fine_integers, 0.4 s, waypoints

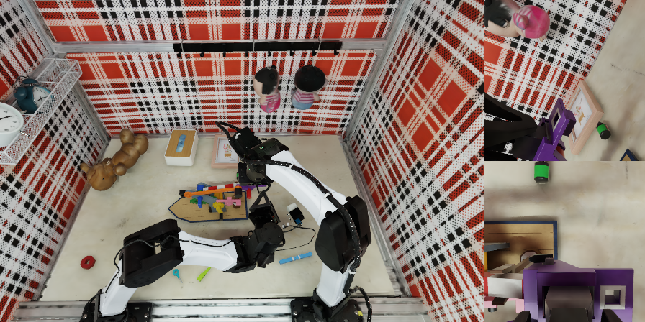R 357 -103 197, 39 4 -92, 4 -100 -3, 44. L 292 -142 173, 99 -11 -9, -13 -41 -90, 43. Camera -133 -64 879, 64 0 -77, -1 -100 -1
35741,-10348,19740,-30428,-517,-6134,4378,29245,-14151,17289,-15667,11270,-15400,4255

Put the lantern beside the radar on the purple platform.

35302,-10334,21529,-30357,-460,-6369,4400,29249,-14154,17318,-15678,11247,-15421,4240
